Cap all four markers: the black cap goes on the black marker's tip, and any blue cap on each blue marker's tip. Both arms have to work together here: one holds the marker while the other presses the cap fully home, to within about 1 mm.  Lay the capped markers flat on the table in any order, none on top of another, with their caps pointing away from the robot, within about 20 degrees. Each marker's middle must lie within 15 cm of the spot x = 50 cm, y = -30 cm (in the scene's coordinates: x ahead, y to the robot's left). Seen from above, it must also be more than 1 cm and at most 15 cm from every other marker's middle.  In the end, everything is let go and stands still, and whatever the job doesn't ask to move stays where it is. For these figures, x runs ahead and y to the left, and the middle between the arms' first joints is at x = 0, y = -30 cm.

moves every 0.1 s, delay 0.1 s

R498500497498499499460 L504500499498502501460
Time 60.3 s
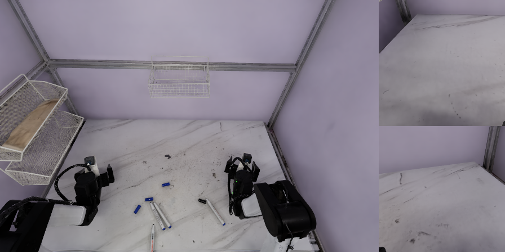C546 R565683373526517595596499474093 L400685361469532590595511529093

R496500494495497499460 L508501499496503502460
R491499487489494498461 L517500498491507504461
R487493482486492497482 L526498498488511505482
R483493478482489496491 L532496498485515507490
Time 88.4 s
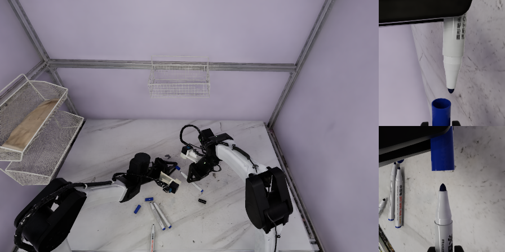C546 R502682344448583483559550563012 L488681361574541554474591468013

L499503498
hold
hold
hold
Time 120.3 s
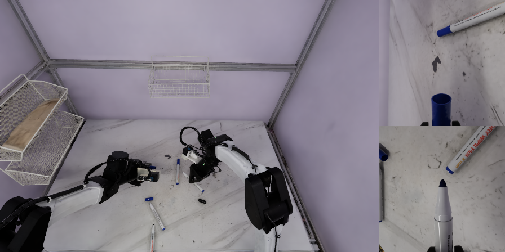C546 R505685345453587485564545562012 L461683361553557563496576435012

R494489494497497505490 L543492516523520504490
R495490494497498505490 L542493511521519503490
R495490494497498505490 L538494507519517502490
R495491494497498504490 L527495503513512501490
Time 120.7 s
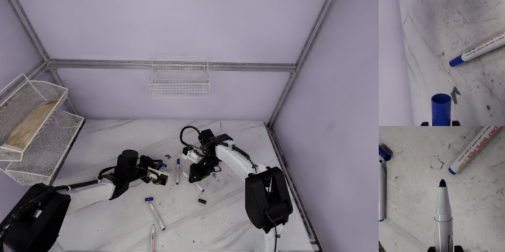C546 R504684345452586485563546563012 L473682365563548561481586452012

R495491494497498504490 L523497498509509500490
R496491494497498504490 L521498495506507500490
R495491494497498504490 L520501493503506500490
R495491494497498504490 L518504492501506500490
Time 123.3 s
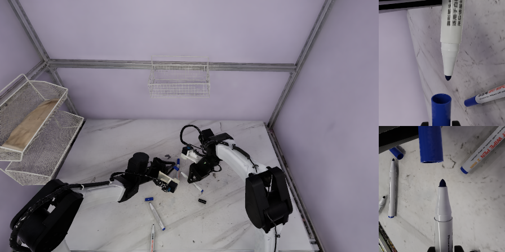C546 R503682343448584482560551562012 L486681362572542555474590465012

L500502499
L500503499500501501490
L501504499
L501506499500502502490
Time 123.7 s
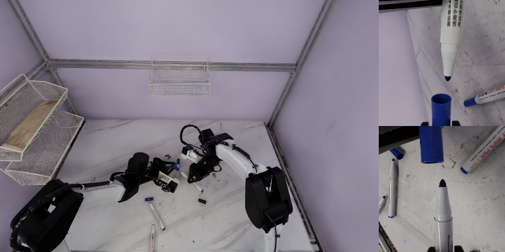C546 R503682343448584482560551562012 L486681361572542555474590465012

L502506500501502502490
L501503500501502502490
hold
L501498500
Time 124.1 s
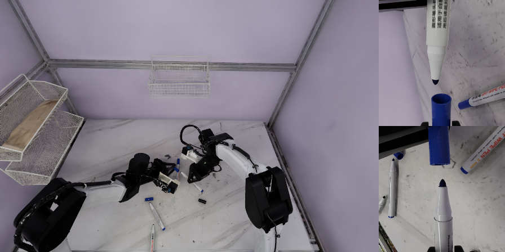C546 R503682343448584482560551562012 L487683361572544554473589464012

L501498500
L501498501
L501498501
L501498501
L501498501
L501498501
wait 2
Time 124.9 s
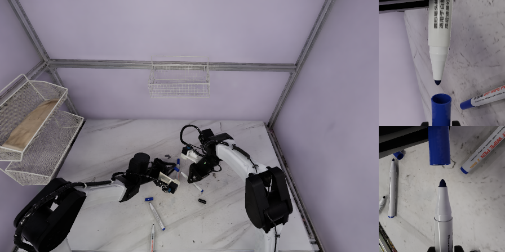C546 R503682343448584482560551562012 L487682361572543554472590465012

hold
hold
hold
L502501497
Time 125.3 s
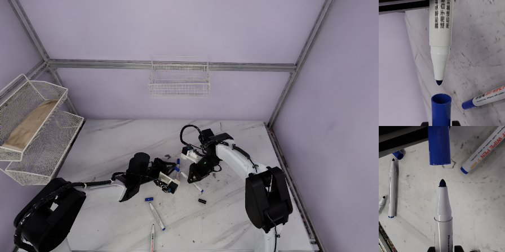C546 R503682343448584482560551562012 L487682361572543554472590466012

L504501495499502500490
L505501495
L505500495
L506501494500502500490
L506501494
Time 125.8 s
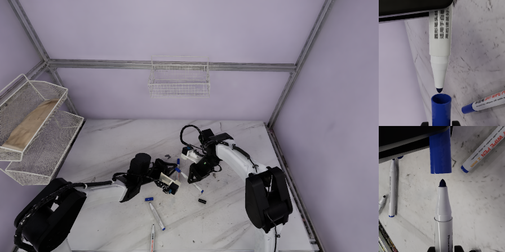C546 R503682343449584481560551562012 L489682360573543552471590467012

L506501494
R499500502 L505501494499502500490
R499500502 L504501495
L503501495
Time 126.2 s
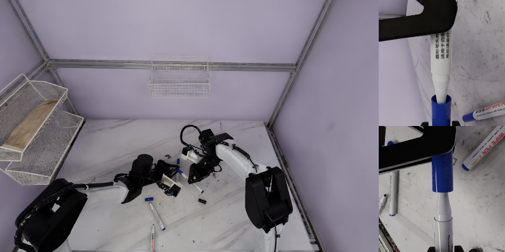C546 R503682343449584480560551562012 L491682358575543551470590467012

L505501494499502500490
L504501494
L504502494
L505502493499502500490
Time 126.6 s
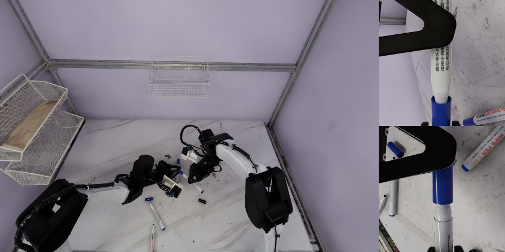C546 R503682343449584481560551562012 L492682357575543550470590468012

L506502492
L508502490
L510502489499503500490
L508502490499503500490
L507502490500504500490
L509502488500504500490
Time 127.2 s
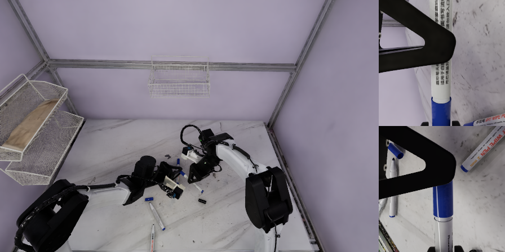C546 R503682343449584481561551561012 L494682356576543549470590468012

L510502487500505500490
L512502485499505500490
L513502484499506500490
L500500500500500500490
L500500500
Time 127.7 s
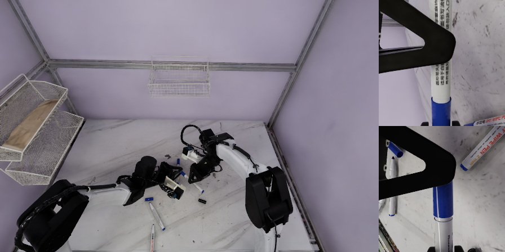C546 R504682343449584481560551561012 L494682356575543550470590468012

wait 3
R499499502501500500490 L503500496
R498499503502500501490 L505500494499503500490
R497498505503500502490 L507500492499504499490
R496498506503500502490 L509500489499505499490
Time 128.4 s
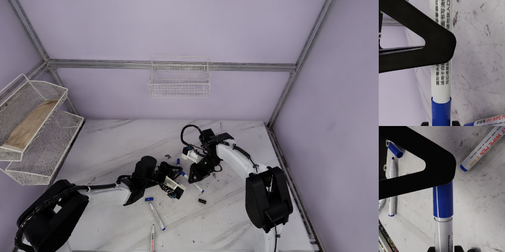C546 R504682343449584481560551562012 L494682356575543550470590468012

R495497507504500503490 L511500487499506499490
R494496509505500504490 L512500485498506498490
R494496509505500504490 L512501485498506498490
R492496510506500504490 L514500482498508498490
R491495512507499505490 L516501480498509498490
R490494514508499506490 L518501478497510498490
R488493516508499507490 L519500475497511497490
R487492518509499507490 L521500473497512497490
R485491519510499508490 L523500470496513497490
R484490521511499509490 L524500468496515497490
R483489523512499510490 L526501466496516496490
R482488524513499510490 L526501464495517496490
R480487526514499511490 L528501462495518496490
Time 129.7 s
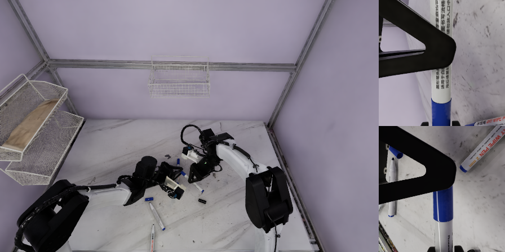C546 R504682343449584481560551562012 L495682356575543550470590468012

R479486528515498512490 L529501459494519495490
R478484529516498512490 L531500457494520495490
R476483531517498513490 L532500454494521495490
R475482533518498514490 L534500452493523495490
R474481534519498515490 L535500449493524494490
R472480536520498515490 L536500447493525494490
R471478538521498516490 L538500444492526494490
R470477539522498517490 L539500441492527494490
R468476541523497517490 L541500439491528493490
R500500500500500500490 L500500500500500500490
hold
L502500498
L503500497
L503500497500501500525
L503500497500501500525
L503500497500501500520
R501500496
R502500494497500499490 L497500503
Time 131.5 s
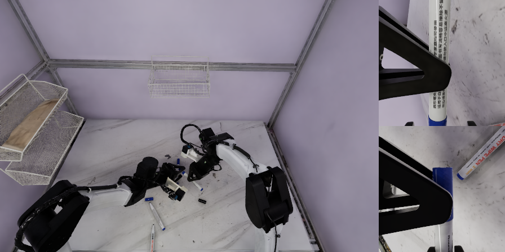C546 R503682345447584484559549564012 L496682354576543548469590469036

R502500494497500499490 L497500503
R502500494497500499490 L492497498
R502500494497500499490 L486494494499499500500
R501501496497502497490 L479490487495497499500
R501503499497503495490 L472486480491496498500
R500506505497508490490 L474488479485493497500
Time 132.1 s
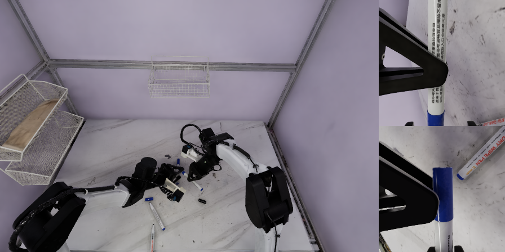C546 R503682345447584484559549564012 L494681352576544547469589467036

R500510511497512485490 L479495479479491496500
R501517515497516481490 L484504478473489496500
R503524518497519478490 L485511477470487497500
R505528519497522477490 L486510477469486497500
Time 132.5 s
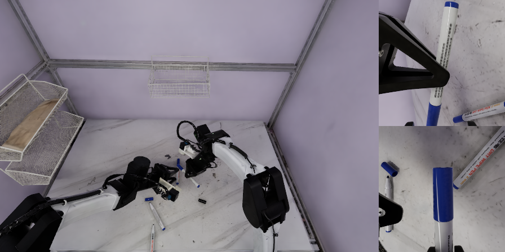C546 R500681349454588490568543559012 L490676348575548545475584452036

R506527521499524477490 L486507478470485497500
R507526522502525478490 L487504478471484497500
R507524523504525479490 L488501480472483497500
R506524525506526481490 L489498481473482498500
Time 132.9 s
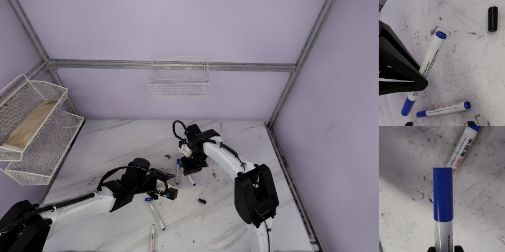C546 R499685354469595497585529545012 L487679341571558539484568428036

R505523528507526482490 L489497483474481498500
R505523529509526484490 L488497483474480499500
R505522529510527484490 L487498483475479500500
R505522527511526486490 L486499483475479501500
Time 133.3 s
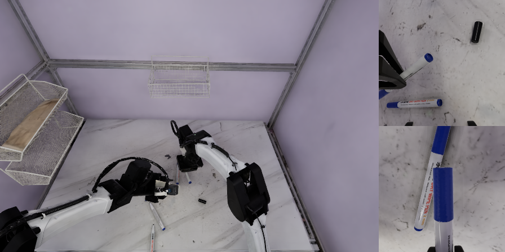C546 R498689360483598508595514527012 L485678335568566533497548412036

R504521527512525487490 L486499482475478502500
R506525523511521490490 L485499482476477503500
R506527520509517492490 L485499482477477503500
R507530515507512494490 L484499482477477504500
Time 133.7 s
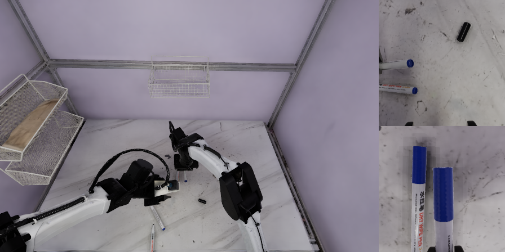C546 R497694365494598519599505509012 L484678330562573528513526404036

R508535510504508494490 L484499482478476504500
R508535505502506494490 L484499482479475505500
R507531504501504495490 L484499481479475506500
R507523503502504495490 L483499481480475507500
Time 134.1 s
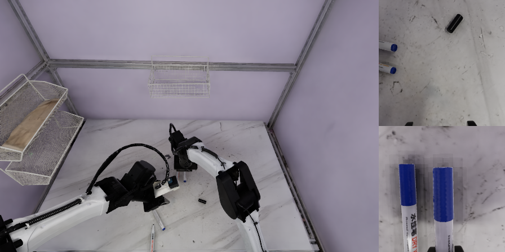C546 R498699367496597522600503504012 L482678324555580522530505405036

R507518503502503495490 L483498481481474507500
R507516503501503495490 L482500480481473508500
R507515502501503495490 L481500480482473509500
R508515501500503495490 L481499481483472509500
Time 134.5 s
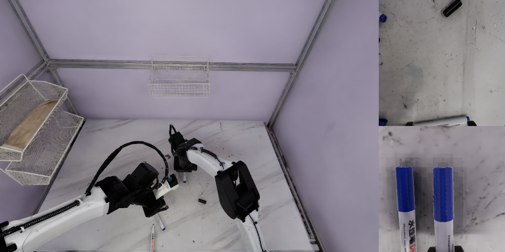C546 R497700368496597523600503503012 L480678318547587516550489414036

R508515502500503495490 L481499481484472510500
R508515501500503495490 L480500481485472511500
R508515501500503495490 L480500481485472511500
R508515501500503495490 L479501481486471512500
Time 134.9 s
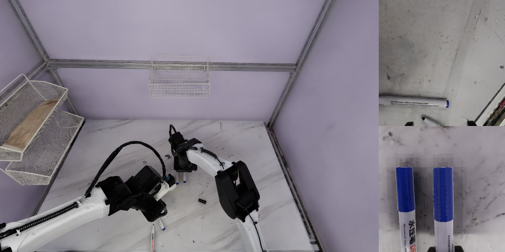C546 R497700368496597523600504503012 L478677312538592512568480430036

R508515501500503495490 L478502480487471513500
R508515501500503495490 L478503480488471514500
R507514501500502495490 L478503480488470515500
R505511500500502496490 L477504481489470516500
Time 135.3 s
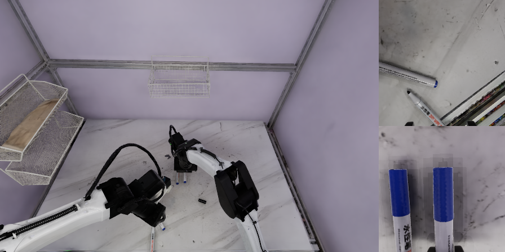C546 R498702368498597523600501502012 L477676306530595507584478451036

R503505500 L476504481490470517500
R502501500 L475505481491470518500
L476505482493472518500
L477505486495476516500
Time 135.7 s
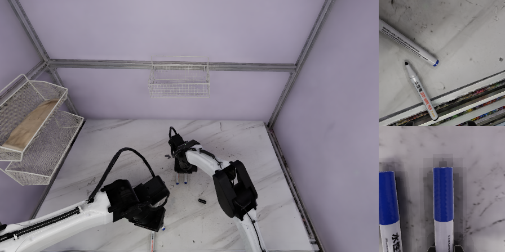C546 R499704368500597523600499501012 L475675300519598503595482475036

L477504489496479515500
L477504491498482514500
L478503491498483514500
L479503491499485513500
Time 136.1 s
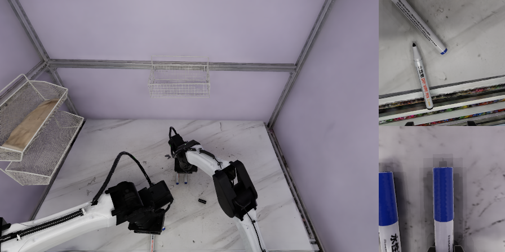C546 R499704368501597524600499501012 L474676296512599501599488493036

L480503492499486513500
L480503493499487513500
L480503496500490512500
L481503498500493510500
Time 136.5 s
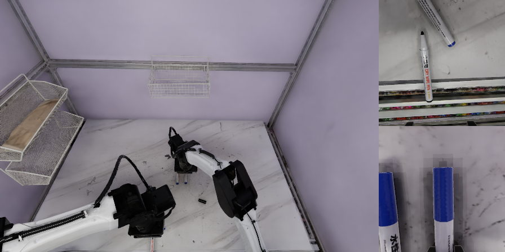C546 R499704368501597524600499501012 L473676294507600500600493504036

L481503499501495509500
L482503499501497509500
L482502499501498509500
L482502499501498509500
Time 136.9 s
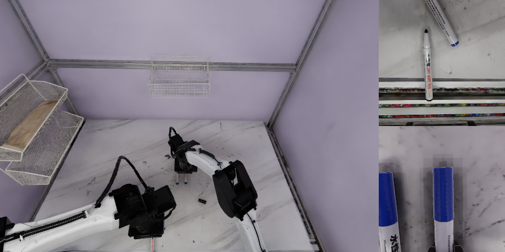C546 R499704368501597524600499501012 L473676293506600500600494507036

L482503500501498509500
L483502500501498508500
L483502500501498508500
L483503500501498508500
L483502500501498508500
L483502500501498508500
L483502500501498508500
L483502500501498508500
L483502500501499508500
L485502500501499507500
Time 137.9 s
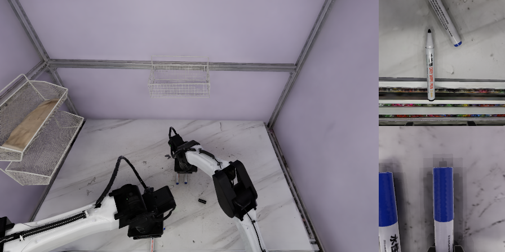C546 R499704368501597524600499501012 L472676293504600500600496508036

L489502500500499505500
L491502500500499504500
L492502499500499504500
L493502499500499504500
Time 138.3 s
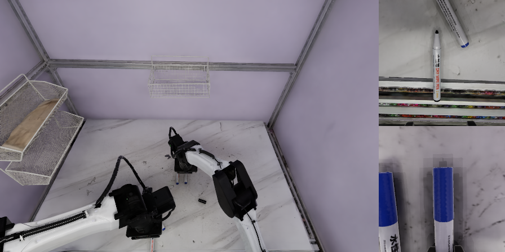C546 R499704368501597524600499501012 L470676293502600501600498508036

L493502499500499504500
L493502500500500503500
L493502500500500503500
L493502500500500503500
L493502499500500503500
R500500500500500500518 L494502499500500503500
R500500500500500500518 L493502500500500503500
